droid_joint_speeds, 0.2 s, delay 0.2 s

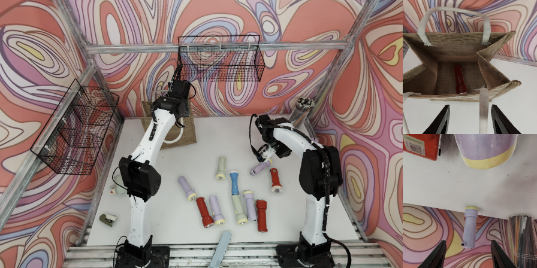R joints 13 120 98 -68 39 -95, 416 -316 113, 14 -62 -78, 95 30 -7, 55. L joints -19 124 134 -60 -23 -23, 536 190 270, 68 18 -71, 23 -97 -2, 52. Camera -94 65 882, 63 1 -78, -1 -100 -2

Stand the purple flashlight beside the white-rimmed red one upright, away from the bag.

[0.23, -0.13, -0.21, 0.11, -0.28, -0.04, 0.43, 0.00, 0.00, 0.00, 0.00, 0.00, 0.00, 0.46]
